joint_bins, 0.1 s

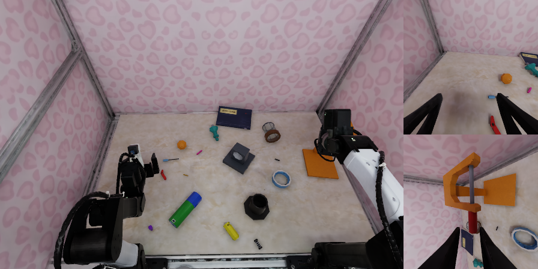R joints 0 78 71 -39 25 97, 374 -380 245, 61 -42 -67, -69 12 -71, 34. L joints 3 85 19 49 -1 -2, 385 327 121, 95 7 -29, 9 -100 4, 93. Camera -108 85 871, 63 -1 -78, -1 -100 0

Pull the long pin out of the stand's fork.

127 129 127 130 128 128 92 128 128 128 128 128 128 255
